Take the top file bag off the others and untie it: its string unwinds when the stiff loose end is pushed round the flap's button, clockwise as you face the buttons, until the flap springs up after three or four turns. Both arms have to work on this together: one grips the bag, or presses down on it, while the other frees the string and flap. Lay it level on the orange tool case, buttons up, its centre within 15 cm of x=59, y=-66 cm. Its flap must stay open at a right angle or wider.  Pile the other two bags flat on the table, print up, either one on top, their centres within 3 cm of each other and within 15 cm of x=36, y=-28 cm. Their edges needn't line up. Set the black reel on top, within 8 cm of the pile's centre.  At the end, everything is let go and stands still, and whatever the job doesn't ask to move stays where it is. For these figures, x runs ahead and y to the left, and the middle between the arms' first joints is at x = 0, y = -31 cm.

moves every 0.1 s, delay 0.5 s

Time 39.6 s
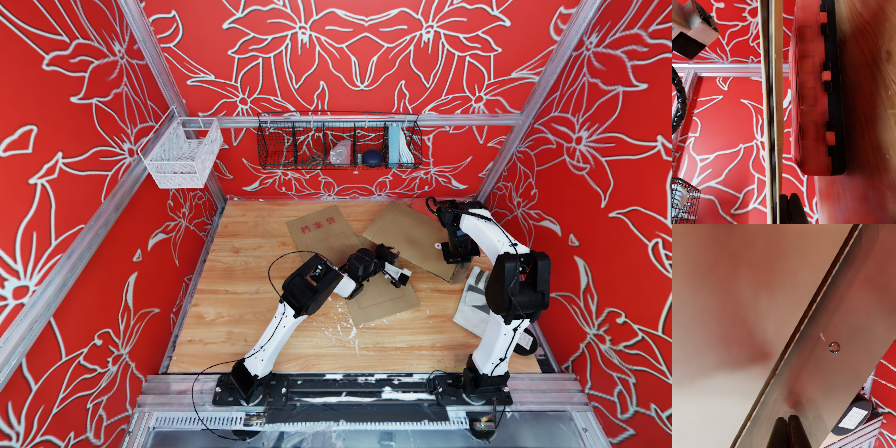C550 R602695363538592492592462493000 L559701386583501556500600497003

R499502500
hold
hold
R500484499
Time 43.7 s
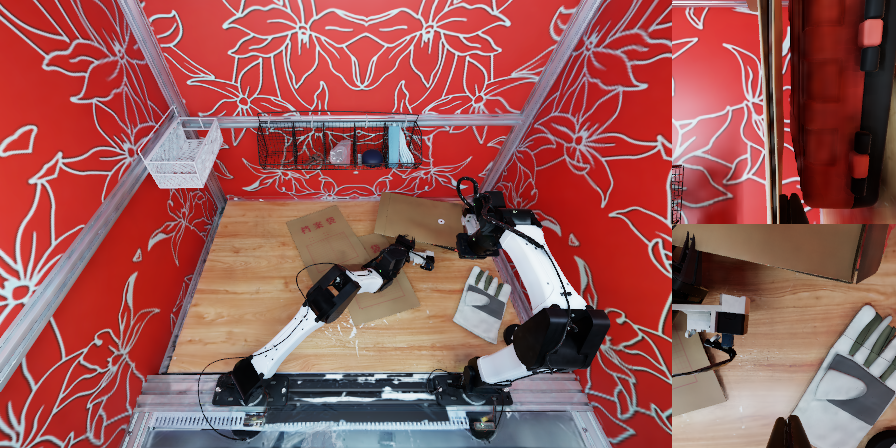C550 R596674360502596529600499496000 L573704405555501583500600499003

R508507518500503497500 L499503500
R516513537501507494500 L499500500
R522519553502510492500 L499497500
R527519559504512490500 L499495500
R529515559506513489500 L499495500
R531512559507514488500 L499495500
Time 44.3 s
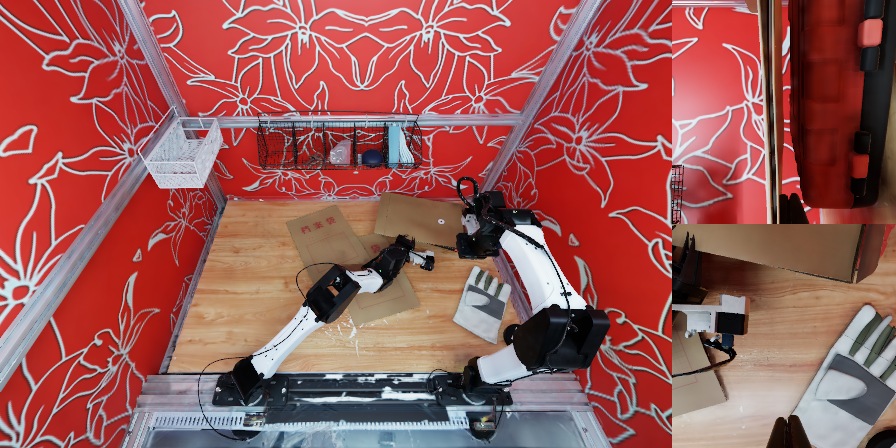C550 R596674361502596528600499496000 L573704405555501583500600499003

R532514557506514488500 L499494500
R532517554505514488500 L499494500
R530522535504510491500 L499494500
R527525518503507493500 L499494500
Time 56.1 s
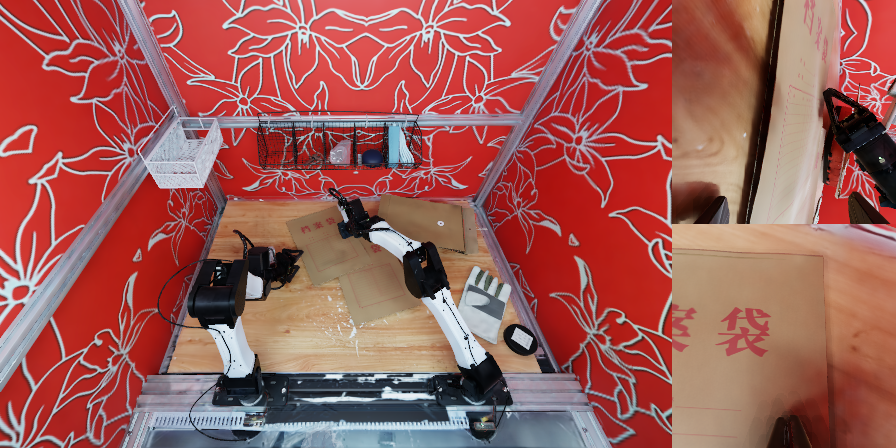C550 R507719425469573561589500545000 L467713383559543568527410534069

R504517495496500497500 L517512517496498500500
R504517496496500498500 L514514514495497500500
R504516496496500498500 L511516511495497500500
R504515496496500498500 L507518507494497500500
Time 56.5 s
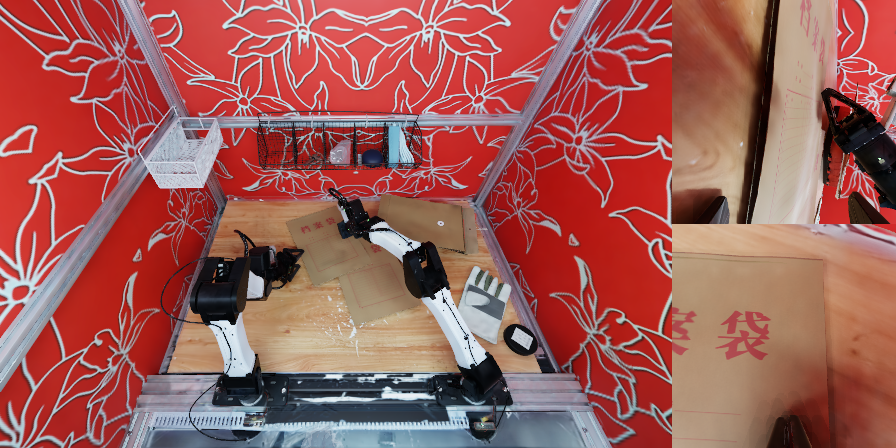C550 R507719426469572562589500545000 L468714385560541569527409531069

R504515496496500498500 L506517505494497500500
R504514496496500498500 L506519504493497500500
R504514496496500498500 L508519504493497500500
R504514496496500498500 L509519505493497500500
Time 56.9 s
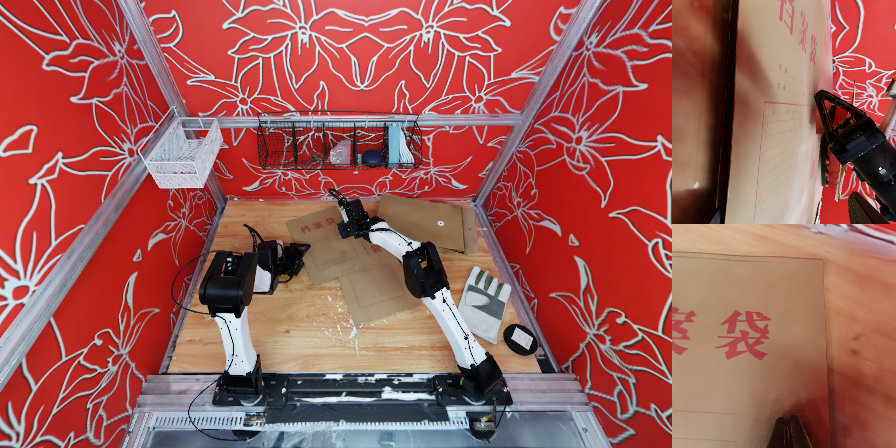C550 R507719426469572562589499545000 L473714391561540568528408528069

R504514495496500498500 L509519504493497500500
R504514495496500498500 L508519502493497501500
R504514495496500498500 L506519500492497501500
R504513495496500498500 L505519498492498501500
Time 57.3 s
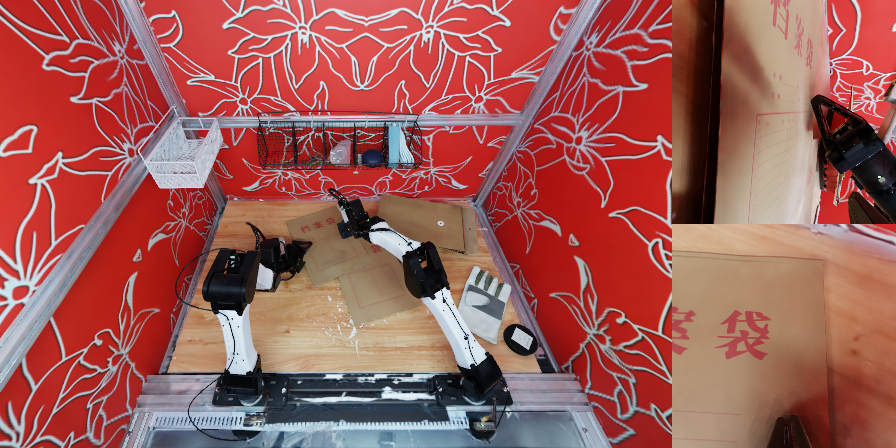C550 R507719426469572562589499545000 L474714393561538569527408527069

R504513495496500498500 L504518497492498500500
R504512495496500498500 L504519497492498500500
R500500500500500500500 L500500500500500500500
L500500500
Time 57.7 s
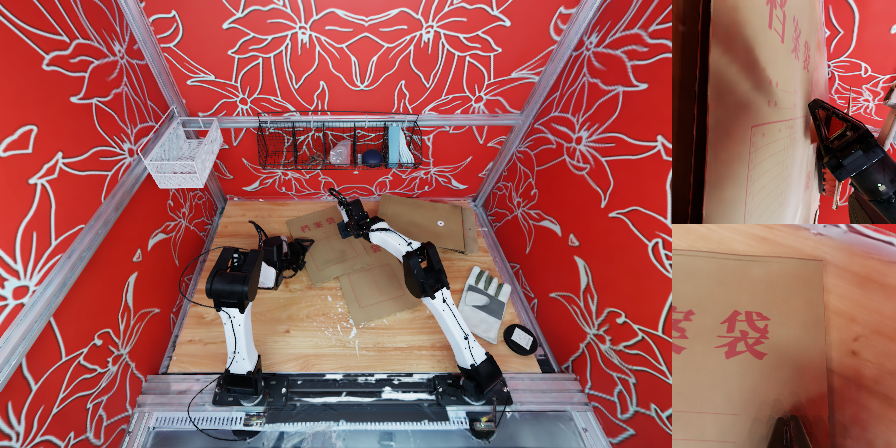C550 R507719426469572562589499545000 L476713396561538570527407527069

hold
hold
hold
hold
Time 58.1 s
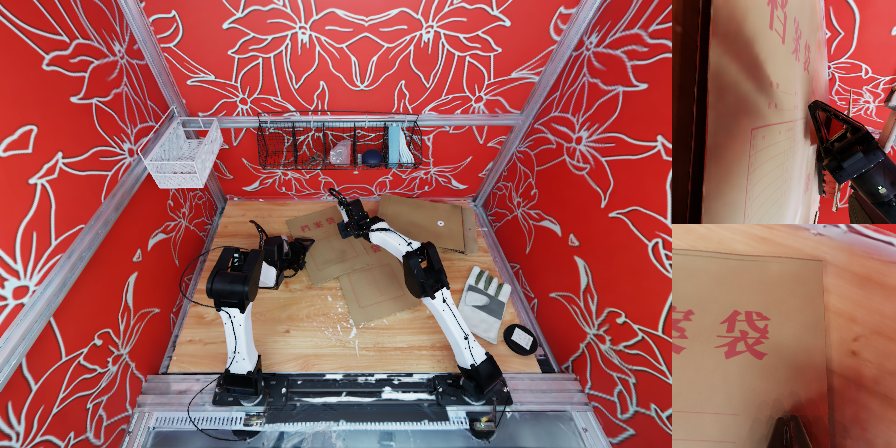C550 R507719426469572562589499545000 L476713396560538570527408527069

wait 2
R501474499 L498498498501500496460
R501448498 L497496497502500493460
R503424495 L497491496504500489460
R504404494 L497482498507501486470
R517409478502501502500 L496475501509501484480
R532422461500501501500 L494489496501500484494
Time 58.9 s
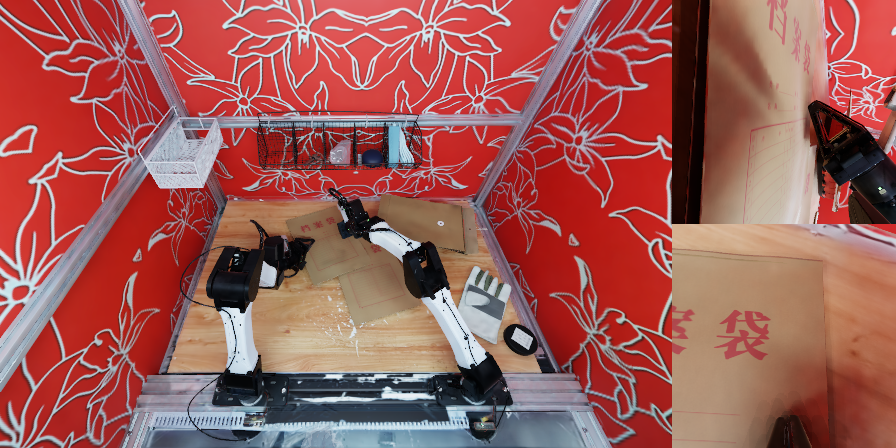C550 R507719426469572562589499545000 L476714396560538570527408528060

R547447444497502499500 L493504493495499488500
R548440448503502503500 L494503495495499491500
R546437452509502506500 L496498496500500496500
R542439455511502507500 L497494497504501500498
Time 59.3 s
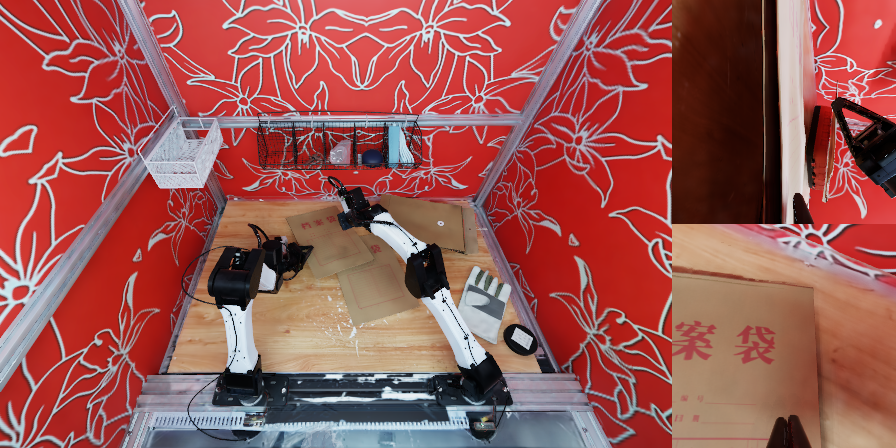C550 R507703425470574561589499545000 L477711395565528571520404520005

R540444455511501507500 L497490497508501502498
R540448455510501507500 L497486498512502504498
R541453453509501506500 L497486499511502503498
R542457451508501506500 L497485501510502502498
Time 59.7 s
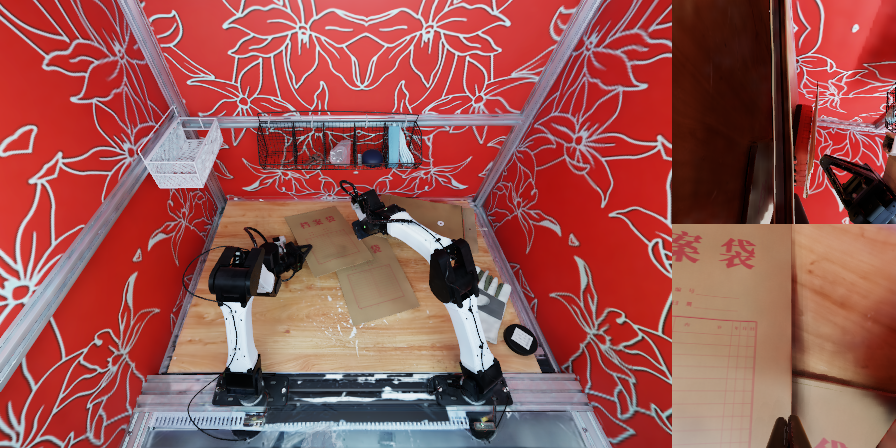C550 R524700404478585549590498544000 L476709395567522571512403519003

R525460469509500506500 L497485501508501501498
R509465487509499506500 L498485501508501500498
R496470501508498506500 L498485501507501500498
R494476502507498505500 L498485501507501500498
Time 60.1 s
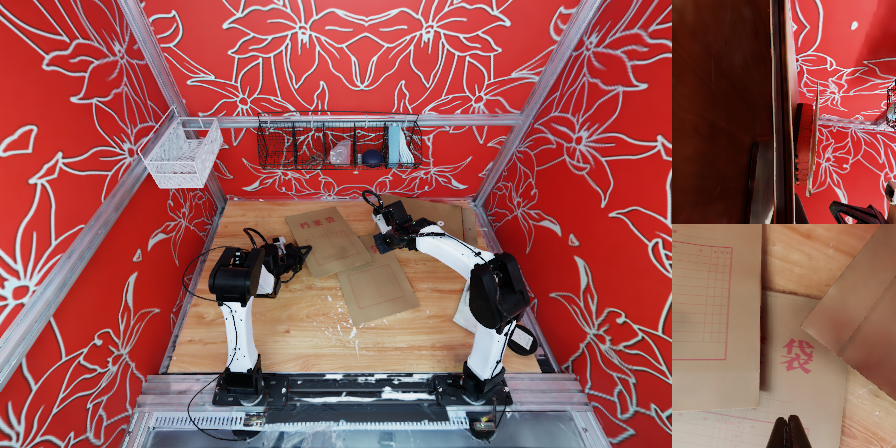C550 R541695385481585548591497541000 L476710394566522572514402516003

R494476502506498506500 L498486502507501500498
R494476502506498506500 L499487501506501500498
R495477502506498505500 L500489501505501500498
R496479503506499504500 L501492501
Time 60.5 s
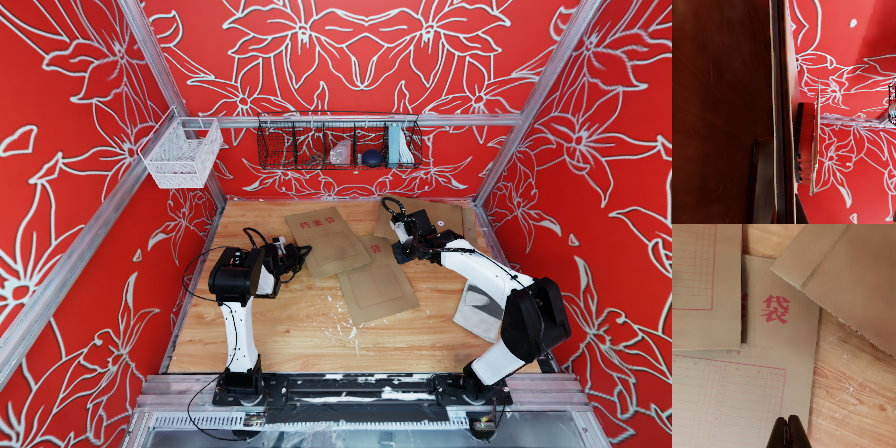C550 R551690375482584550592497539000 L476710394566521572516402515003

R497484504505500503500 L500495501
R498492504503500502500 L500496501
R499496503 L500497501
R500498502 L500497501
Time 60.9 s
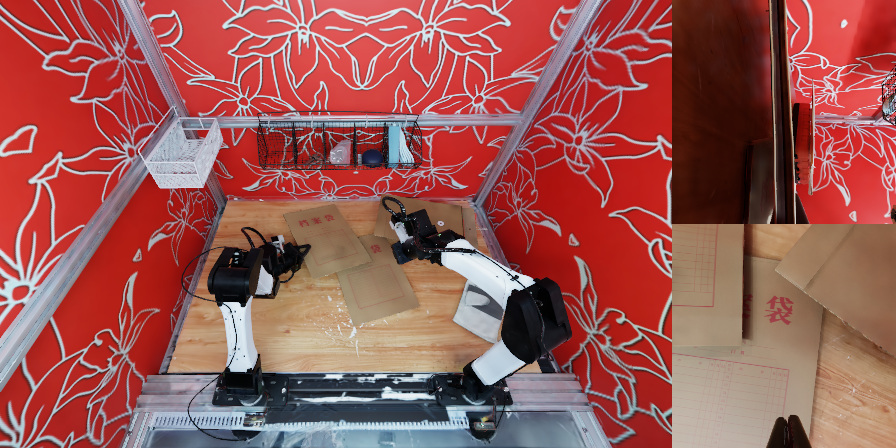C550 R550689375480584551592498540000 L475708394567519572516402511003

R500498502 L500497501
R500498501 L500497501
hold
hold
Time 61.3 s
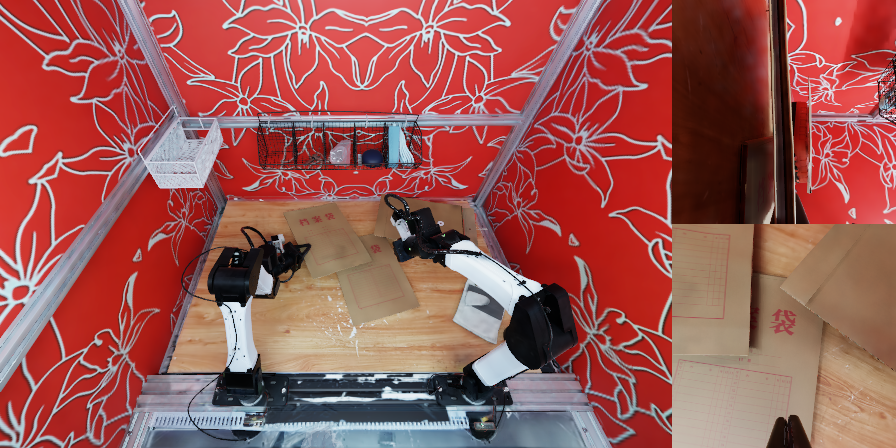C550 R549685375477581554591499541000 L475707394567517572516402509003

hold
hold
hold
hold
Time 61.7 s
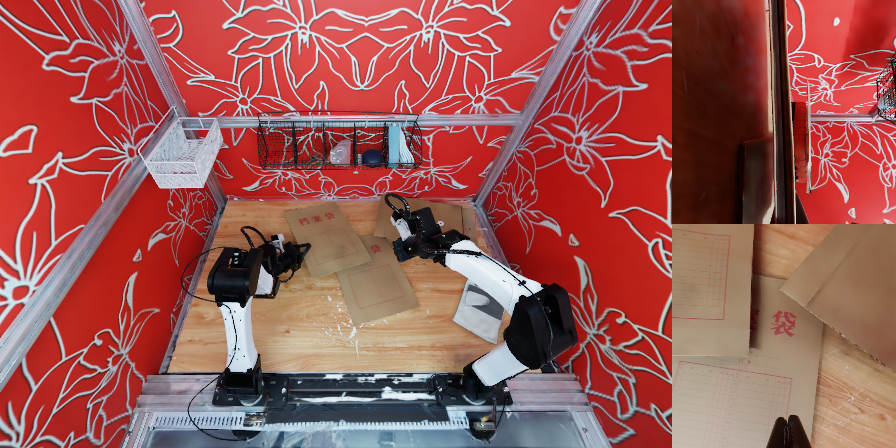C550 R549685375477581554591499541000 L475706394567517572516402508003

hold
R524503484499509500540 L506501491499501500498
R549505468499518500540 L512501481499502499498
R570510453498526499540 L519501473500503499498
R577513448497530498540 L523500471500504499498
R577518448495531498540 L527498474501504499498
R578524446493532498531 L526495476502503499498
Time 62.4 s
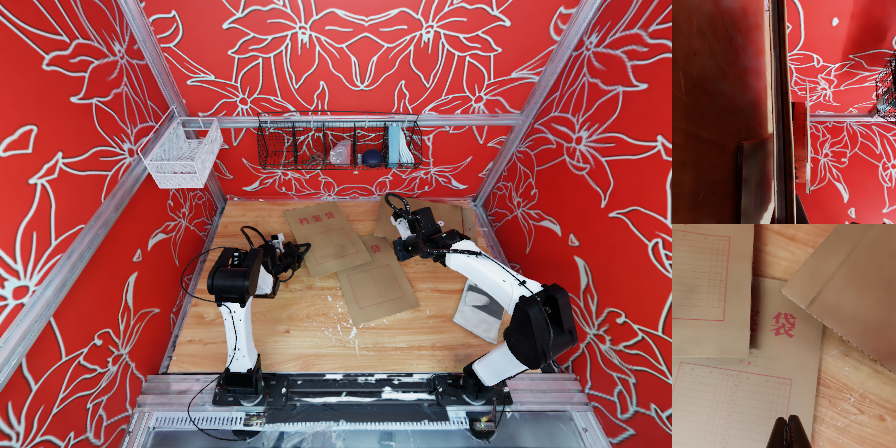C550 R549684375477580555592499540007 L475706394567517572516402508003

R578526444492532498515 L526495478502502498498
R577526442492531498505 L526496478502502498498
R575526441491530498500 L526497479
R573527441490529498500 L526497479501501498498
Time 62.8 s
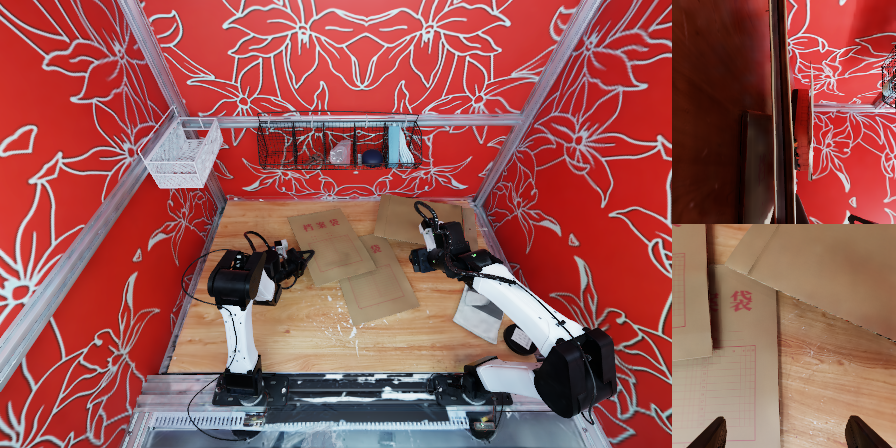C550 R569682363488578562598501518075 L480707386570519569516402510003

R565532441489528500500 L526496480
R556537442489526501500 L526496481501500498498
R543544446489525504500 L526496482500500498498
R534547450490525505500 L526497482500500498498
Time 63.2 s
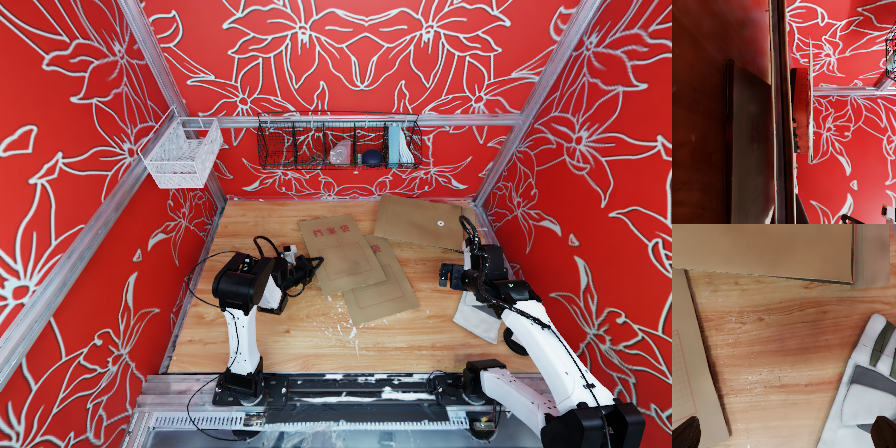C550 R594683348509577563599502484097 L489707378573518566517402508003

R526548455492525506500 L526498482500500498498
R523549458493526506500 L525500482
R523546461495527505500 L525500482499499498498
R525543462496529504500 L525501483498499498498
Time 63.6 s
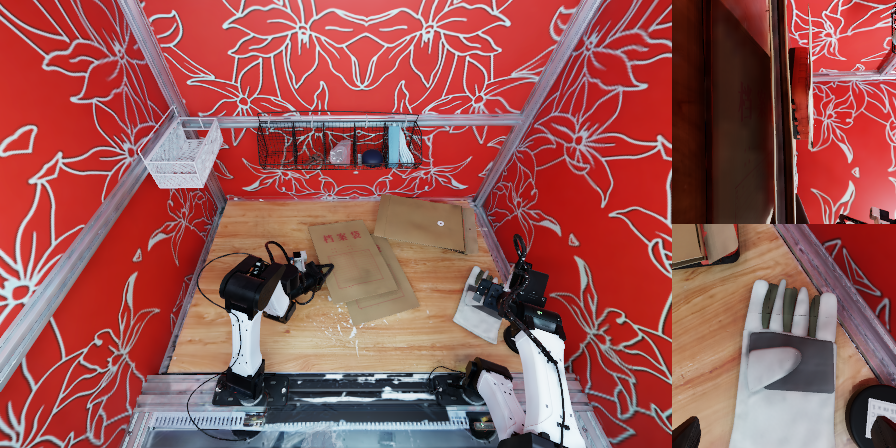C550 R619687331533578553585500447097 L498707371575518563518402507003

R518531474497521502500 L515502489
R509520486497512501500 L506501496498498499498
R503511495498504500500 L499501500499497499498
R500510496498502501500 L498501500
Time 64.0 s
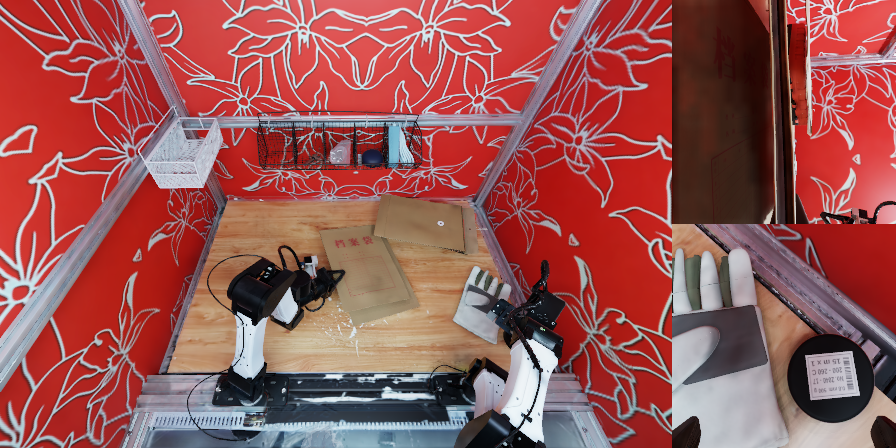C550 R630700316543582537565500424097 L508706365577518561518402505003

R498512495497502502500
R496513495496501502500
R496511495496501502500
R498507496497501502500
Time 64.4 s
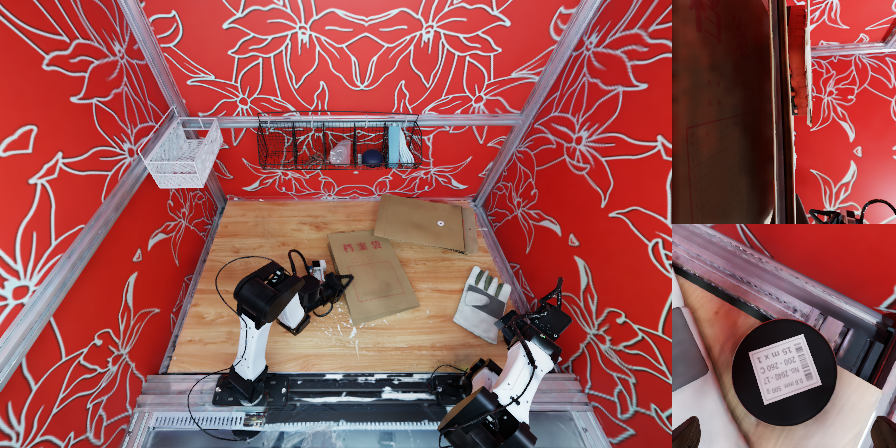C550 R635706309548583527549500413097 L513706361578518560518402505003

R499503498
R499502499
L501502499
L501503499
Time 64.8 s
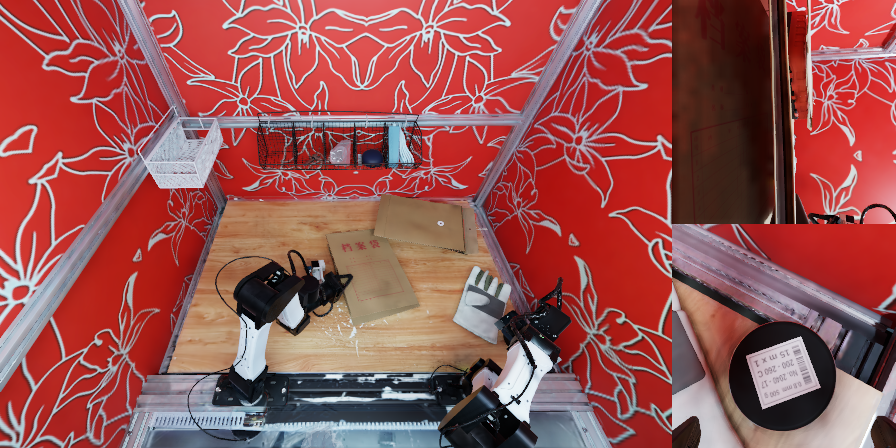C550 R636708309549583526548500412097 L513706362577518561518402506003

L501503499
L501503499
L501503499
L501503499
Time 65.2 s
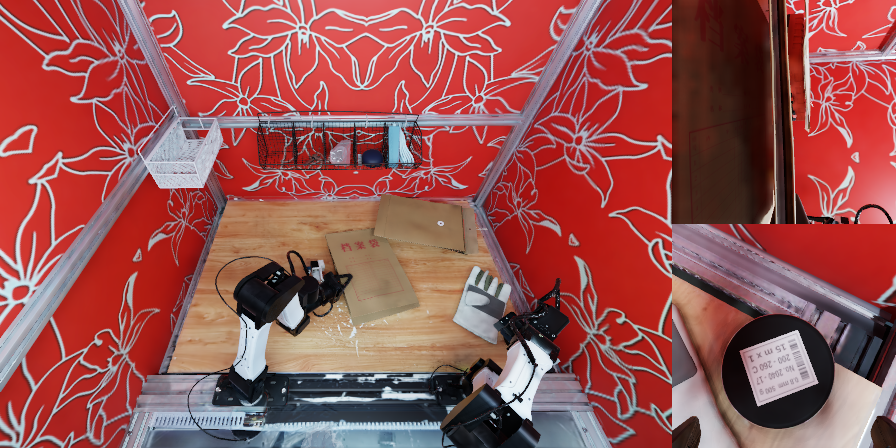C550 R635709308548584524547499412097 L512706362577517562517402506003

L501503500
L500503500
L500503500
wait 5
R502504504500506500500 L501502501496500503540
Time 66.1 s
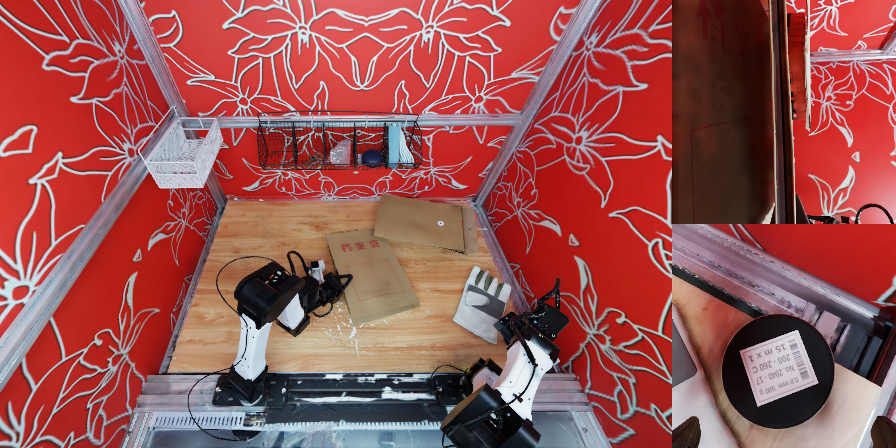C550 R635709308548584524547499412097 L513707361577517561517402507003

R504509507500512500500 L501506502491499506540
R507512510501516499500 L502508502487499509540
R512511509502520497500 L503505504487499510519
R515508507503518495500 L503509503485499511511
R517506506504515495500 L501515501483498513500
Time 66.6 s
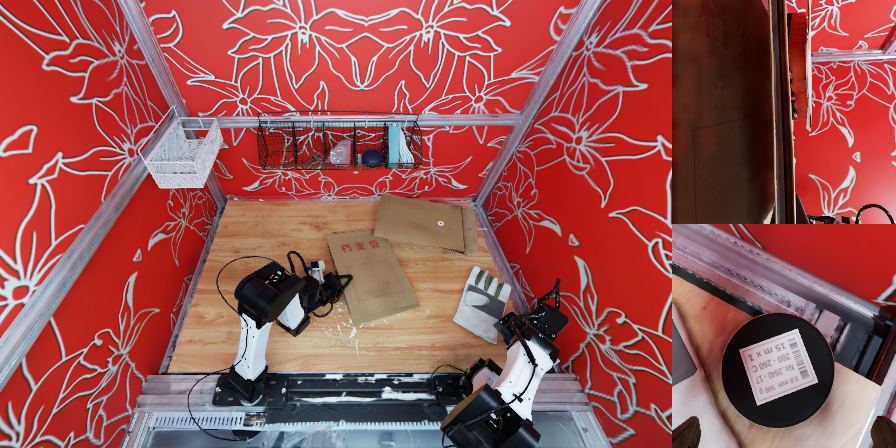C550 R635709308548585524547499412097 L513707361577518561517402507010

R516507504504510495500 L493515494485498512500
R515507504504506495500 L485511488489499510500
R515505504504504495500 L481506485492499508500
R515502505503503496500 L480505484494500506500
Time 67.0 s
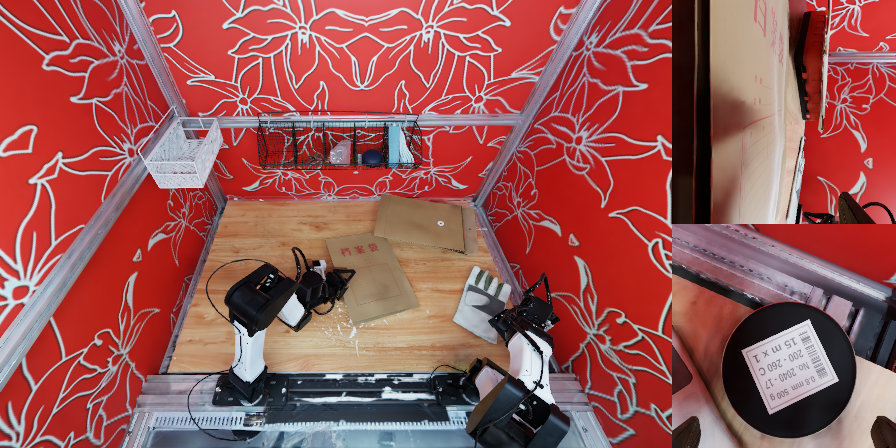C550 R634715311546587516538497408097 L514708362575528559523404516059

R514501504503502496500 L481505487496500506500
R511499504502501497500 L485504492497499504500
R510498504502501497500 L488502493498500504500
R509499503502500497500 L489501493498500503500
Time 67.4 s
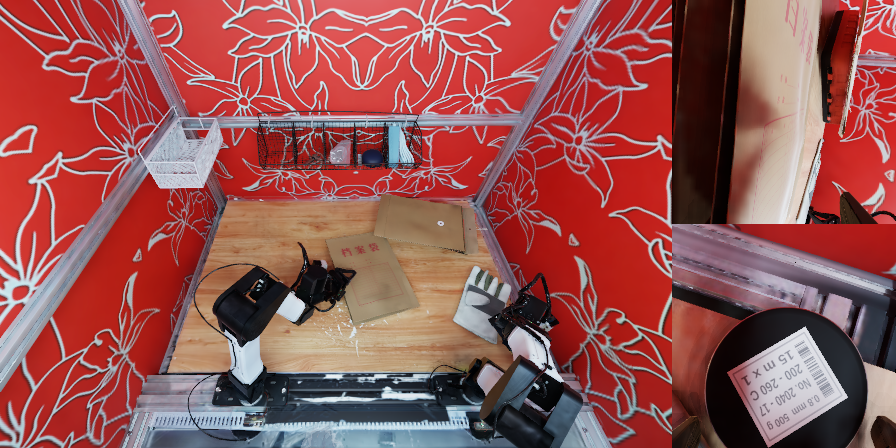C550 R636719312548587512530497405097 L513710361572541556531409527059

R510499503502500497500 L488499493499500503500
R510500502 L487499493
R509500503 L487499493499500503500
R507501502 L489500494498501503500
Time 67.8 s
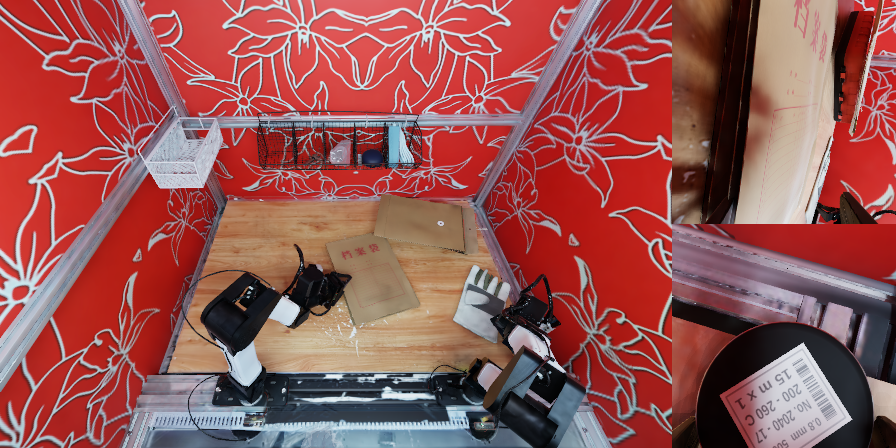C550 R639721312549586512528497404097 L509711357570546555535411531059

R505501501 L491500495
R503500500 L493501496
R502501500 L495502496
L495501497
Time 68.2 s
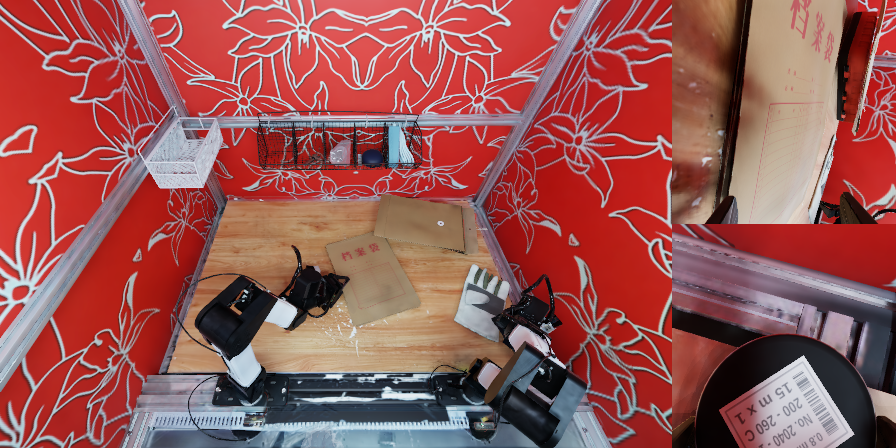C550 R640721313551585513527498404097 L507711356569548555536412531059

L495500497
L496500498
L498501498
L499502499
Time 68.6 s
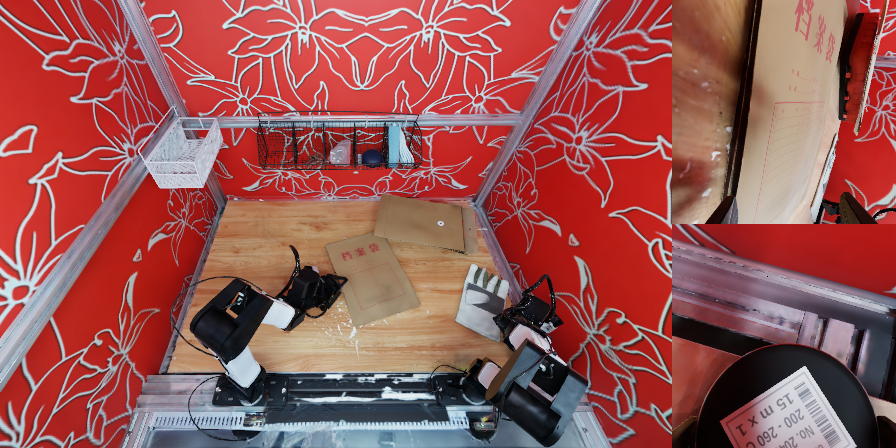C550 R641721313552585513527498404097 L506711355568549554537413532059

hold
hold
hold
hold
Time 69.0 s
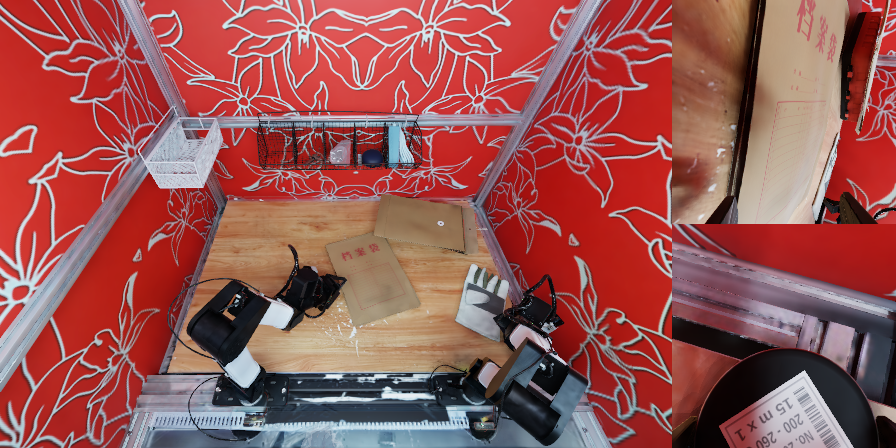C550 R642721314552584514528499404097 L505711355568550554538413532059

R499500499499500501482 L487483499502501502500
R499500499499500501482 L474466499503502504500
R499500499499501501488 L460454500504502507500
R499500499499501501488 L456457499503502511500
R499480499499501501488 L452474500499500515500
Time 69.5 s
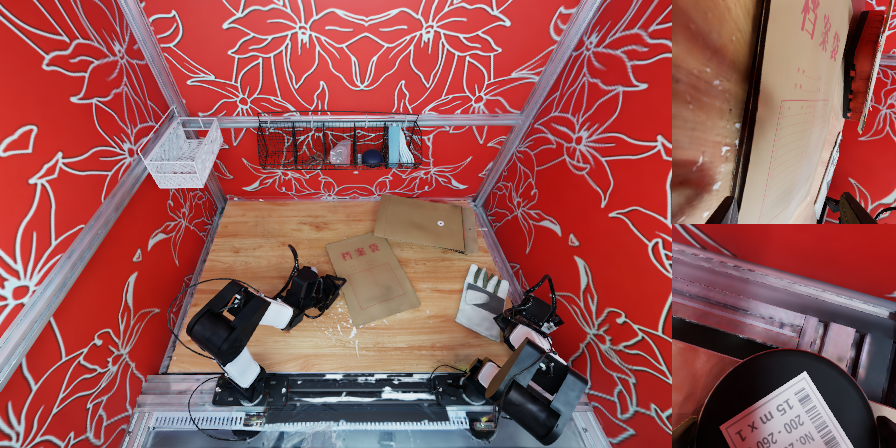C550 R642721314552584514528499404097 L504711354568550553538414532059

R499460499 L448487500496498518500
R493442505500494500490 L443495501495495519500
R489431514503487498490 L442494502496494520500
R475445522502475498490 L442490504498494519500
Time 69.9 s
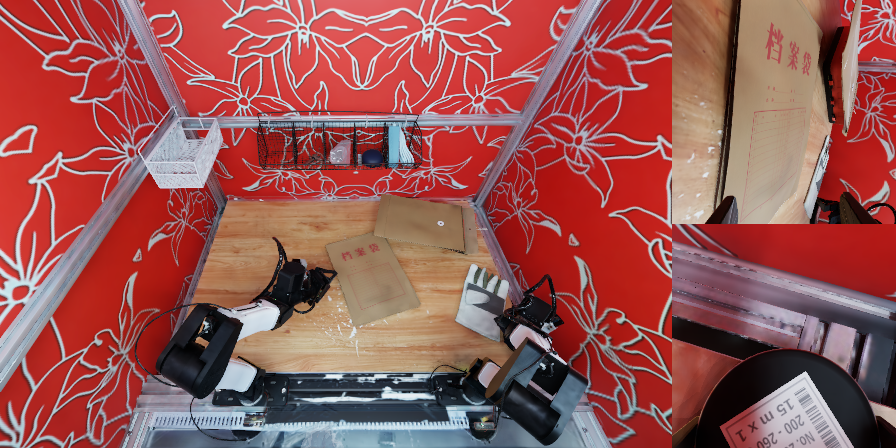C550 R642721314552584514528499404091 L495698356566547558539412527059

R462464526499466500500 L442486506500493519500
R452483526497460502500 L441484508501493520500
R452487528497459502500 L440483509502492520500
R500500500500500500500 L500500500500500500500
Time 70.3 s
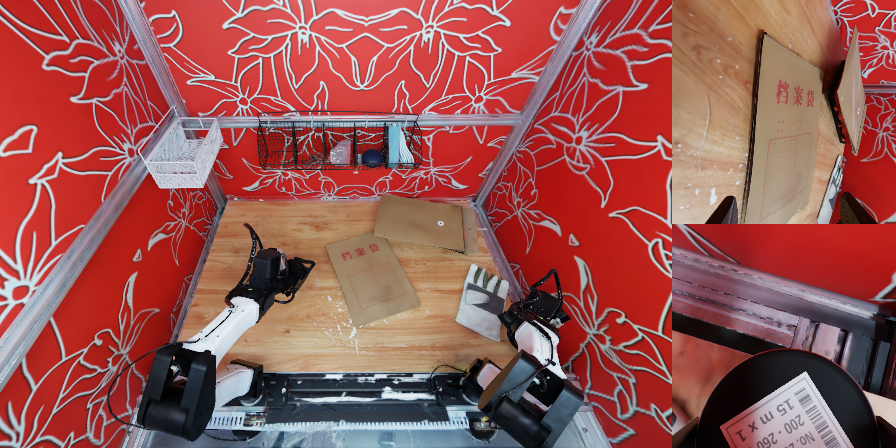C550 R641710314550585514530498405086 L476691359554556563550419529059

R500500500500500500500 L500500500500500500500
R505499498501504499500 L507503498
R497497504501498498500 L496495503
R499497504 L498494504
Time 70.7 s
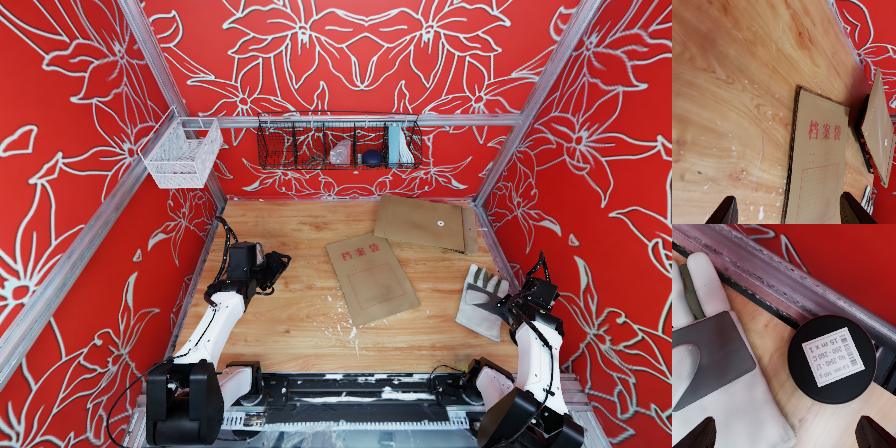C550 R630700321543585529559498419079 L456686362536564568560428535059

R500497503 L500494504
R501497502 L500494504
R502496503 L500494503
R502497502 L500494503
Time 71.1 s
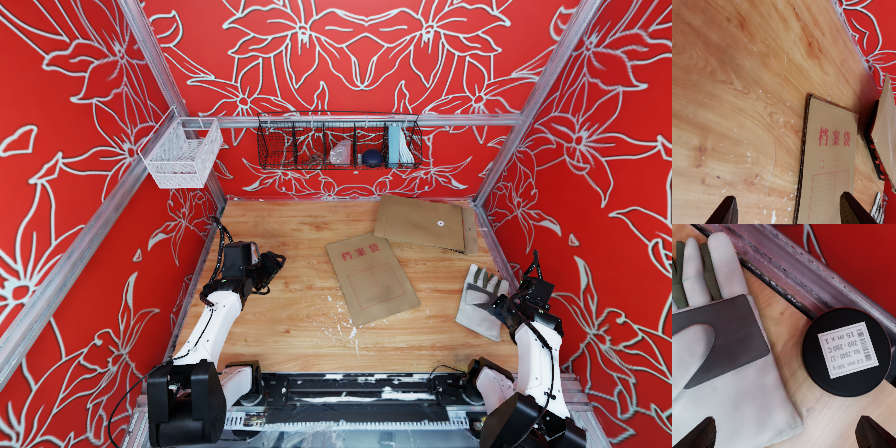C550 R628700321540587530563498422079 L454687361534565568561430536059

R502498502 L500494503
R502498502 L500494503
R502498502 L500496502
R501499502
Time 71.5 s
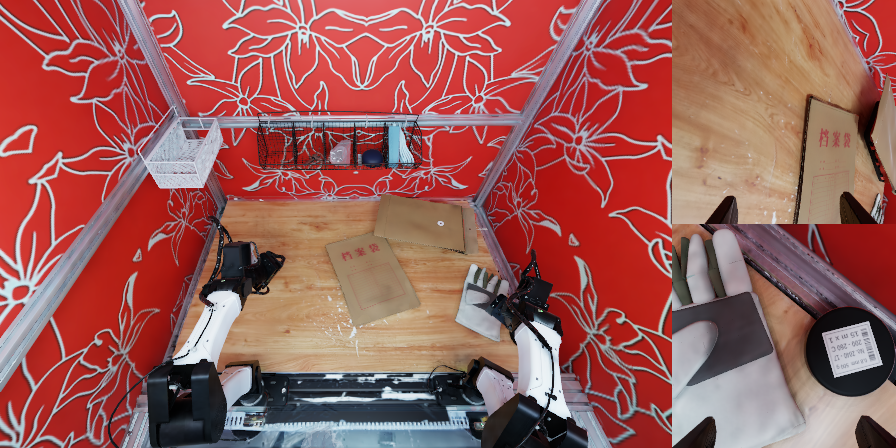C550 R628700322540587530564497423079 L454687361534565568561430536059

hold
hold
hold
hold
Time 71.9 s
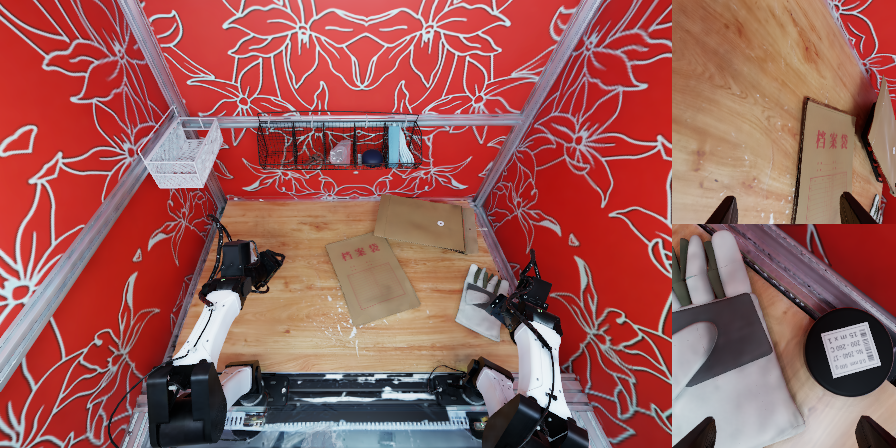C550 R628700322541586530563497423079 L454686362534564569561429535059

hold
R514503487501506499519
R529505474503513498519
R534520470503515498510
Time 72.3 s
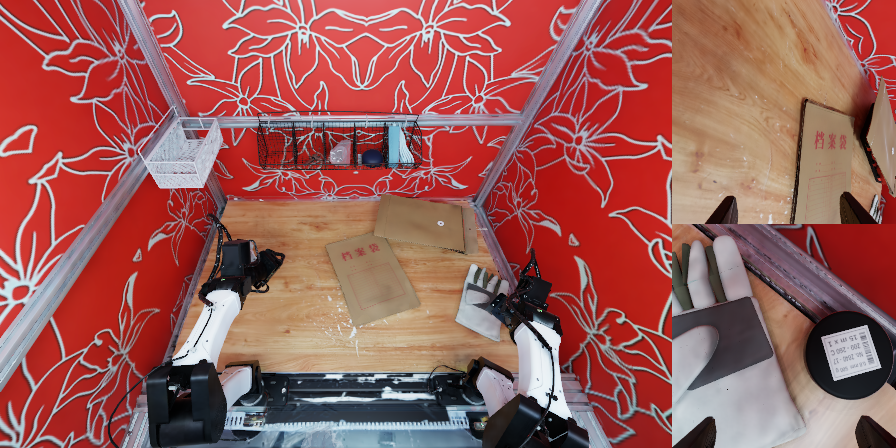C550 R628700322541586530563497422079 L454685362534564569561429535059

R529532477504511498500
R515525492504503498500
R509509504505498497500
R508494511505496496500
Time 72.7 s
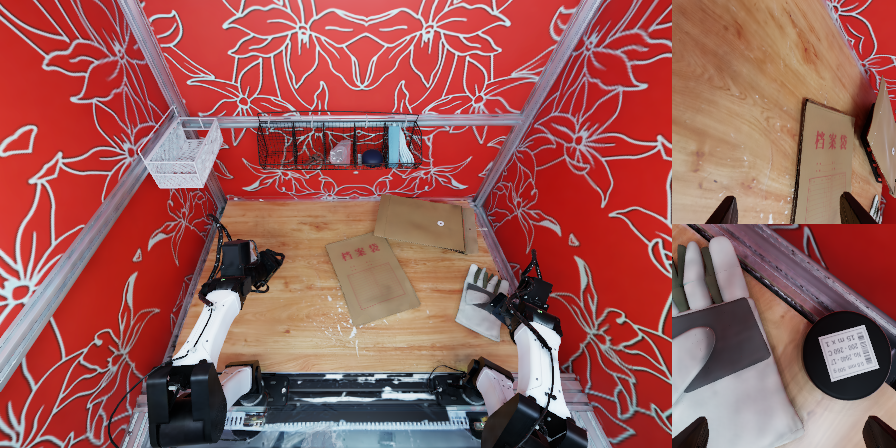C550 R630701320543586528559497420092 L454685362534564569561429535059

R506493510504496497500
R502495506503497499500
R501496505502497500500
R500497503
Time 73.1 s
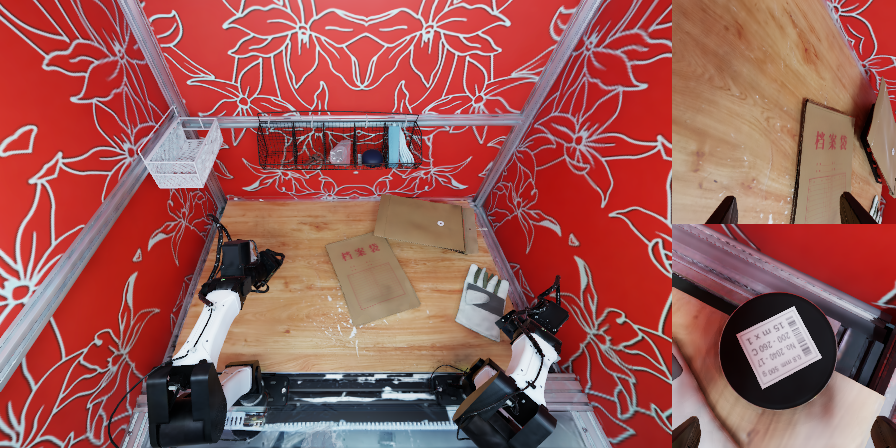C550 R638711310547586520545497411097 L454685362534564569561429536059

R501498502
R502497501
R502497501
R502497501
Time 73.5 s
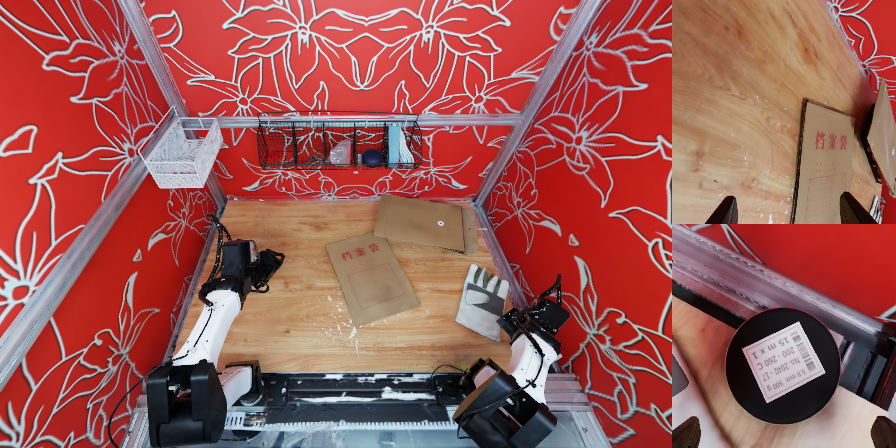C550 R639710312549584524547498412097 L454685362534564569561429536059

R502496501
R501497501
R501497501
hold
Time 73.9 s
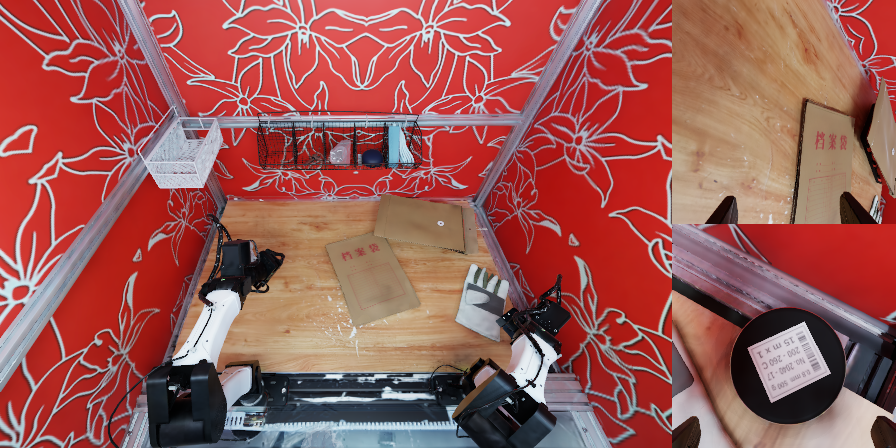C550 R639710312548584525548499412097 L454685362534564569561429536059

hold
hold
hold
hold
